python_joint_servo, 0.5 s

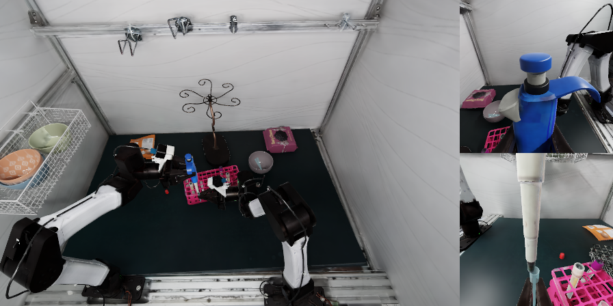R joints 28 114 46 61 -66 -8, 294 29 133, -8 99 -6, 100 8 3, 6. L joints -19 80 52 24 65 7, 293 42 303, 9 -100 -2, -99 -9 -5, 32. Camera -112 -110 876, 64 5 -77, 6 -100 -1
right.servo_j([0.490, 1.987, 0.809, 1.059, -1.150, -0.137])
right.gripper.move(0.006)
left.servo_j([-0.340, 1.400, 0.909, 0.420, 1.133, 0.120])
left.gripper.move(0.032)

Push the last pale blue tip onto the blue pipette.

right.servo_j([0.493, 1.973, 0.801, 1.046, -1.151, -0.137])
right.gripper.move(0.000)
left.servo_j([-0.340, 1.400, 0.910, 0.415, 1.132, 0.121])
left.gripper.move(0.000)
